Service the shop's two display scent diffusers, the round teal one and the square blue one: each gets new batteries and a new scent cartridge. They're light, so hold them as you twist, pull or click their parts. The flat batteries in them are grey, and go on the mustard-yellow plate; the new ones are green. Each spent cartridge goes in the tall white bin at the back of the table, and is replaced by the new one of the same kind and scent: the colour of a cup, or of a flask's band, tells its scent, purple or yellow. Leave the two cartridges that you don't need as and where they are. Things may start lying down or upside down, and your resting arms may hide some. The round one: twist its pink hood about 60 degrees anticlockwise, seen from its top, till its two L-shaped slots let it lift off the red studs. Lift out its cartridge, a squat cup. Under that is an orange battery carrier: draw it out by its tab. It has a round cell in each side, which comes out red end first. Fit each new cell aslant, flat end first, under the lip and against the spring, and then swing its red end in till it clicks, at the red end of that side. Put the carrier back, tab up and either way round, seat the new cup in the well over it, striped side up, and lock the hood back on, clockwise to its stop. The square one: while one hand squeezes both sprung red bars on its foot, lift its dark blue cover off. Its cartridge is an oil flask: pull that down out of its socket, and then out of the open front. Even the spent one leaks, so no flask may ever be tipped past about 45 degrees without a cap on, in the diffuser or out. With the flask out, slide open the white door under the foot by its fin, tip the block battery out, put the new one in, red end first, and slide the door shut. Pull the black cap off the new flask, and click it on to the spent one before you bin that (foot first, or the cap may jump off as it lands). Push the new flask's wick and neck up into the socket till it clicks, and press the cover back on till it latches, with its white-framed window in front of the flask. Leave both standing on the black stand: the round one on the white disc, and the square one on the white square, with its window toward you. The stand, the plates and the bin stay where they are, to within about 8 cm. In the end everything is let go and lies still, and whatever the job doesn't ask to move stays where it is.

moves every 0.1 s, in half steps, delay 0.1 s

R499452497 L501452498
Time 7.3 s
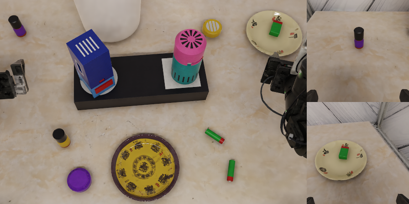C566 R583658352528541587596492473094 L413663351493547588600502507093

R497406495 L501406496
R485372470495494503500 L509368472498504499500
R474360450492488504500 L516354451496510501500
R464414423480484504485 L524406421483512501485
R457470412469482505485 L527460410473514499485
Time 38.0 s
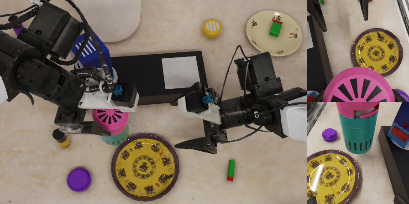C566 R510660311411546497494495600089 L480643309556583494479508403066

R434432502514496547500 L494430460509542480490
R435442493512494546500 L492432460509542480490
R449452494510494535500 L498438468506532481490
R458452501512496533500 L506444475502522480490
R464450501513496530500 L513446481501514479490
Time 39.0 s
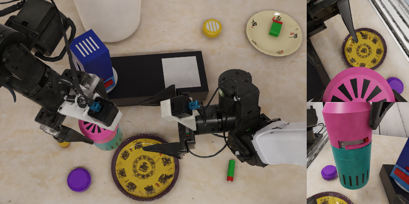C566 R494652309402517496494490599089 L477637303556581484456513411066

R480470491510496520500 L508478490497502491490
R483472494510498516500 L505484491500500494490
R489476496511500512500 L504488495
R494478498510500509500 L503494499
R496484499508500507500
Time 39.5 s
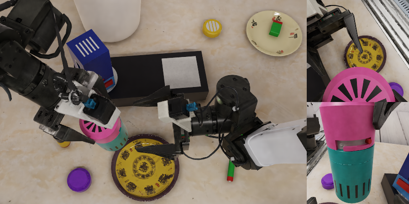C566 R491650308401511495493489599089 L478633302561578483456515411066

R496486499506500506500 L501506503
R496488499506500506500 L501506503
R499490497507500504500 L501506503
R499494497 L501506503
L501506503
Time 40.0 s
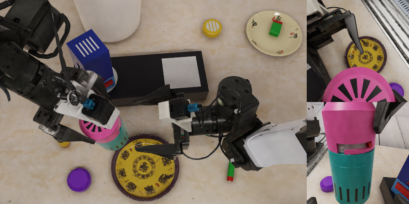C566 R491648307401509495494487599089 L478632302561577483456516412066

L499506502
L497506501
L497506501
L498506499
L498506499
R480500496498500499500 L498506499
R463502492497500497500 L498506499
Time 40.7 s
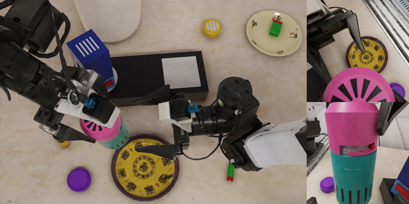C566 R491648307400508495494486599089 L478632303561577484457516411066

R466502495 L498506499
R463502505 L498504499
R464504513496504499500 L499504502
R460504512496504499500
R472502510
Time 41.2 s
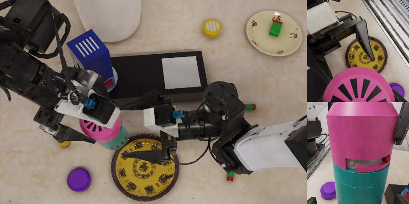C566 R484649304401509493492486599089 L478633302561577484457516411066

R477498513
R479496514
R475496511
R474498508
R476500509
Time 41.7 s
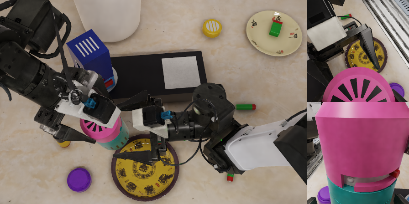C566 R480649304401510494492486599089 L478633303561578483457515411066

R475498511
R482496511
R486496512
R492498510
R492498510
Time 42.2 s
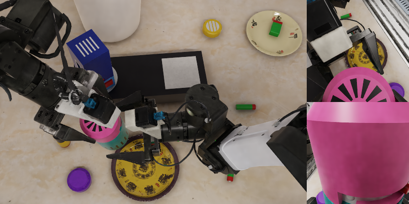C566 R477650304401510494493486599089 L478633303561578484457515411066

R493496508
R493496508
R496498507
R496502505
hold
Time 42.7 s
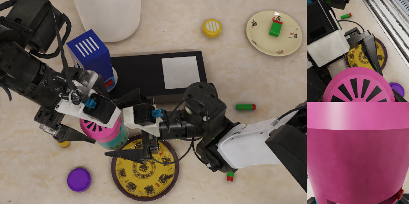C566 R477649305401509495493486599089 L478633303561578484457515411066

hold
hold
hold
R500500500498500499460
R500500500498500499460
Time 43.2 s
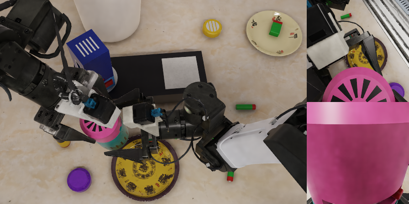C566 R476649305401509495493487599080 L478633303561578484457515411066

R500500500500500500460
R500498500500500500460
R500498500500500500460
R500498500500500500460
hold
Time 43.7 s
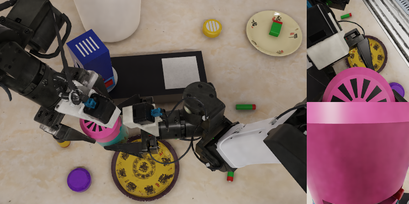C566 R476649305401510494493487599066 L478633303561578484457515411066

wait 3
L500498500499484497490
L500498500497470495490
L501498503496454492490
R501494504 L500494506497446491490
R502492507 L501494511499442491490
R502492507 L503492511499440491490
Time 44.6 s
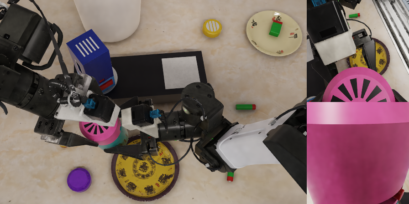C566 R476650304401511492491489599066 L478634302565575494475514404066

R501492504 L504492514499440491490
R502492507 L503492516499440491490
R502492507 L503492518499440491490
R502494507 L503494518499438491490
R502494507 L503494518499440489490
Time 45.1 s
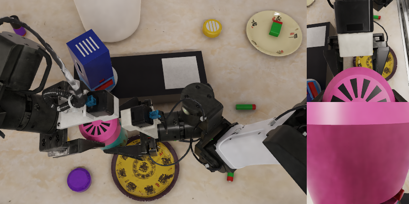C566 R476650304401510492491488599066 L478634302567573515508513401066

R503494505 L500494519499440489490
R503494505 L500496519499442489490
R501496504 L500496519499444489490
R501496504 L500496519501452492490
R501496504 L498496518501458492490
